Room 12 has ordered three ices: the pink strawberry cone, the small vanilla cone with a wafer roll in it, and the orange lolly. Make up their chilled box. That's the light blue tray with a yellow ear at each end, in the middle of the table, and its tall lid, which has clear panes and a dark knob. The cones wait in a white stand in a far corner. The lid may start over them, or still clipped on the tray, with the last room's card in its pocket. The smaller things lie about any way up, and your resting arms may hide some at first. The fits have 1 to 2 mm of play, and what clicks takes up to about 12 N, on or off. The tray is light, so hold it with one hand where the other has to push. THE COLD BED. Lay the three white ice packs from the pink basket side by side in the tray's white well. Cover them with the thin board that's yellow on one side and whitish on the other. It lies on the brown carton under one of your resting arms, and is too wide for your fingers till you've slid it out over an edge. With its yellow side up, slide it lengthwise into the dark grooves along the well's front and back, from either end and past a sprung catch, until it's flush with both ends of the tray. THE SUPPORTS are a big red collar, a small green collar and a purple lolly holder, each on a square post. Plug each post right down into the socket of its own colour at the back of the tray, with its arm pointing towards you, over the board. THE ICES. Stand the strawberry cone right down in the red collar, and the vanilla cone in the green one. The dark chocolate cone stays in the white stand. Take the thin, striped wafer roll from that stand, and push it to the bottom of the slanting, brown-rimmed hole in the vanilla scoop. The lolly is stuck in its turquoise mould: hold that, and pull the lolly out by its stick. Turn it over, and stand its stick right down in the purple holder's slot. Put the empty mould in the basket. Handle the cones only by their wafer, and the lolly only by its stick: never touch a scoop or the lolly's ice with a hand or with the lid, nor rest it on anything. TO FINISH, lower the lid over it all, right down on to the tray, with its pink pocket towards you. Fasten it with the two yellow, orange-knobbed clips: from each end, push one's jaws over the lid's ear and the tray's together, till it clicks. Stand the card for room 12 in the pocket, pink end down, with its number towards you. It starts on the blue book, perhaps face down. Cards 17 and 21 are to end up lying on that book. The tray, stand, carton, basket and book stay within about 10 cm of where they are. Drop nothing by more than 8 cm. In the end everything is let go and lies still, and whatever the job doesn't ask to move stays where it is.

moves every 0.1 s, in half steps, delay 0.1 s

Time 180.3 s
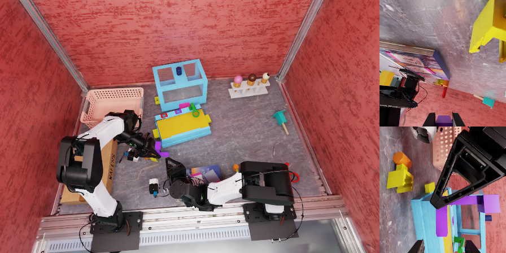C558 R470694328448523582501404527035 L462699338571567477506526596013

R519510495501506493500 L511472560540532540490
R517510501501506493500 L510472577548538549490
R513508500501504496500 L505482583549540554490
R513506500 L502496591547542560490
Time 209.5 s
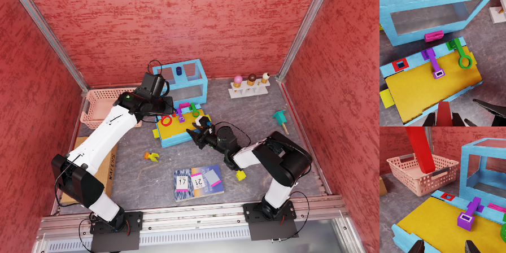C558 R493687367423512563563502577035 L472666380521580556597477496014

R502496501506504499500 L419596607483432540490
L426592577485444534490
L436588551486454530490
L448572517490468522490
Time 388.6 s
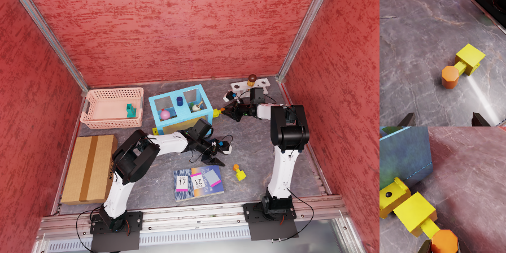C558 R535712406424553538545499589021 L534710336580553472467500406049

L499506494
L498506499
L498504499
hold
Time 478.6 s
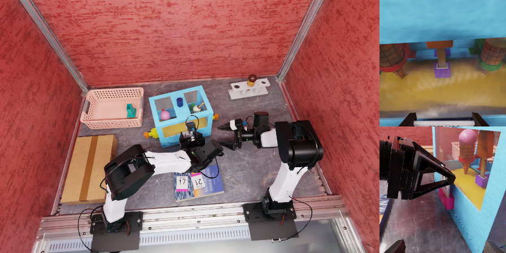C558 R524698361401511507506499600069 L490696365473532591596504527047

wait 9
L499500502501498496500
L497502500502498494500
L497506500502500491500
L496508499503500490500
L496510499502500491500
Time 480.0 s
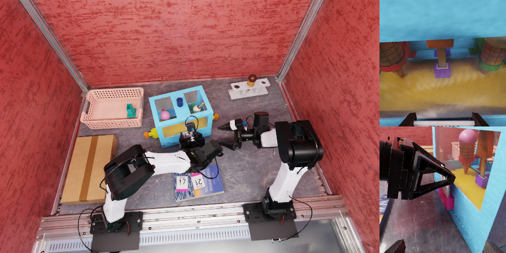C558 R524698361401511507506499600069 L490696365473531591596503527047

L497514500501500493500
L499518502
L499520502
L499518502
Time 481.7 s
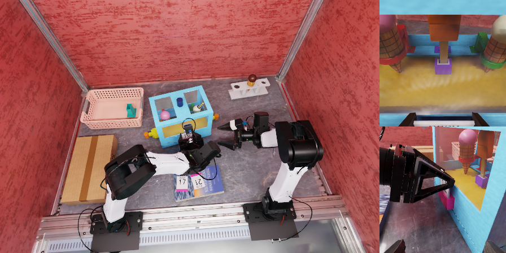C558 R524698361401511507506499600069 L490699365474531592596498527047

hold
L500502500499500502521
L501502498499500502521
L498498499499500504513
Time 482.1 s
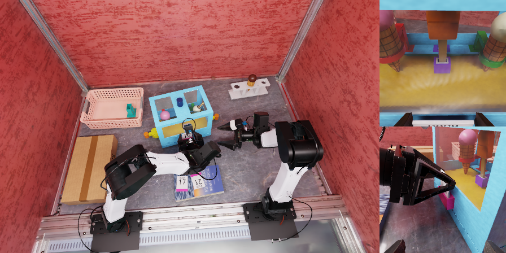C558 R524698361401511507506499600069 L490700365476532592596497527067

L496492499
L496490499
L496492499
L501486483
L509478466
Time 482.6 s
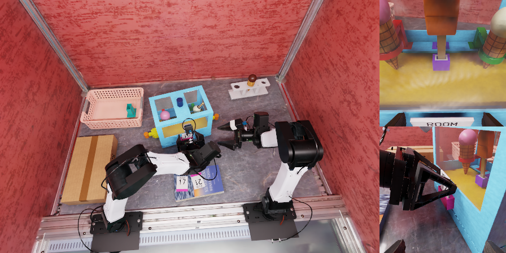C558 R524698361401511507506499600069 L490700365475533591596498526067

L513470449
L515464440
L504466450506496499500
L497464459507494498500
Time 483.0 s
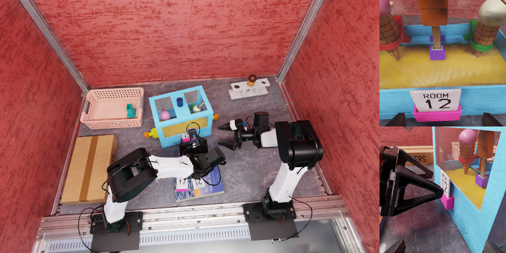C558 R524698361401511507506499600069 L494699357477534591597501524067

L495462465507494498500
L494460469508494496500
L494460472507496498500
L496462473507496498500
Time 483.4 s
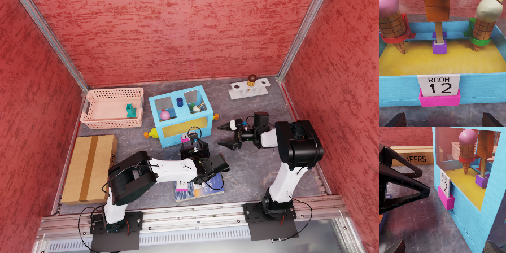C558 R524698361401511507506499600069 L495698353476534591597500526067

L495464483508496499500
L495464483508496499500
L495468483508498499500
L498468480508498499500
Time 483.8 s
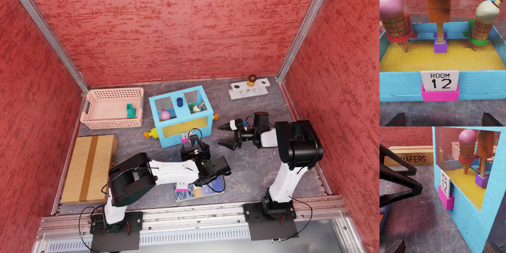C558 R524698361401511507506499600069 L495697351475534591596500527067

L498470483507498498500
L497470488507498498500
L495472493507498501500
L494476495507498501500
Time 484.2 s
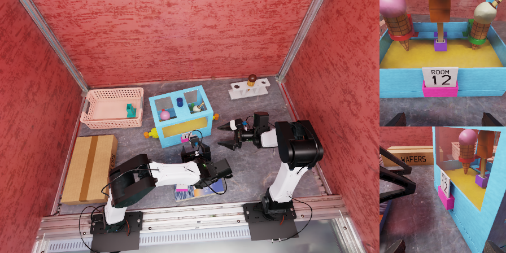C558 R524698361401511507506499600069 L495696349475534591596499527067

L495474496507500501500
L495476496507500501500
L497478498506500499500
L497482498
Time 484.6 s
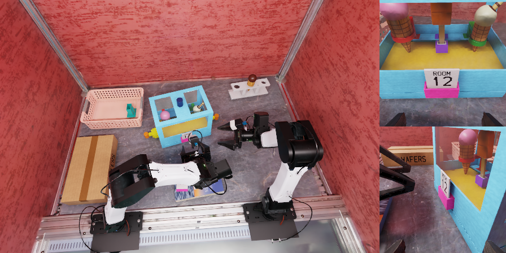C558 R524698361401511507506499600069 L495694349475532591596498527067

L496490499
hold
hold
hold
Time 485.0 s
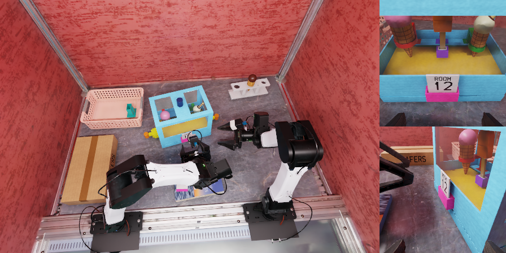C558 R524698361401511507506499600069 L495692349475531592596498527067

hold
hold
hold
hold
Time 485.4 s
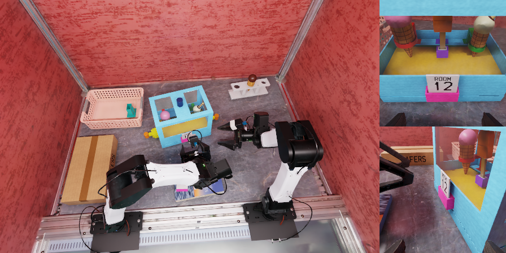C558 R524698361401511507506499600069 L495692349475531592596498527067

hold
L500504500
L500504500
hold
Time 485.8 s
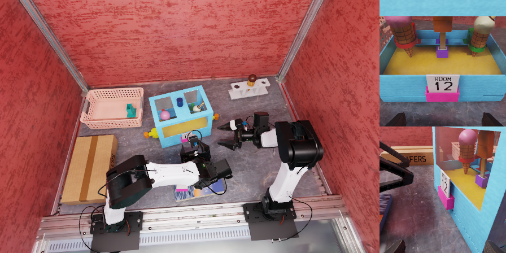C558 R524698361401511507506499600069 L495692349475531592596498527067

hold
hold
hold
hold
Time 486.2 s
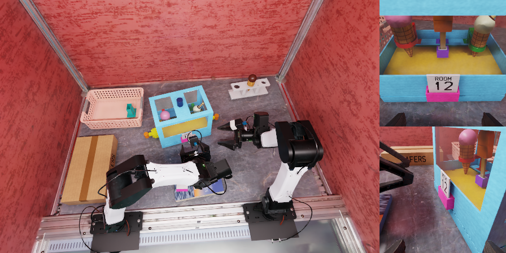C558 R524698361401511507506499600069 L495692349475531592596498527067

done
